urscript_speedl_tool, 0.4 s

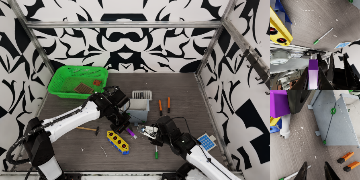R 82 745 314, -46 73 51, 29 -42 86, 27. L -17 720 301, 54 81 -23, 70 -28 66, 14. Camera 884, 1 79 62, 100 -1 0

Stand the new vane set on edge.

speedl(in_tool([-0.019, -0.032, 0.041, 0.62, 0.22, -0.21]), a=5) # right
rq_move(175) # right
speedl(in_tool([0.000, 0.000, 0.000, 0.00, 0.00, 0.00]), a=5) # left
rq_move(255) # left
